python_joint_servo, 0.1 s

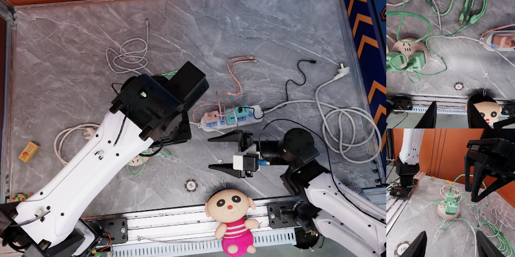R joints 26 72 14 48 -58 -24, 184 -51 172, 9 99 -10, 96 -6 28, 60. L joints -46 108 108 -90 1 -51, 236 52 190, -1 0 -100, 8 -100 0, 38. Camera 139 5 768, 18 -2 -98, -9 -100 0
right.servo_j([0.460, 1.258, 0.242, 0.834, -1.008, -0.418])
right.gripper.move(0.060)
left.servo_j([-0.811, 1.893, 1.886, -1.578, 0.015, -0.882])
left.gripper.move(0.038)

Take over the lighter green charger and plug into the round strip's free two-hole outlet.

left.servo_j([-0.822, 1.893, 1.884, -1.589, 0.022, -0.908])
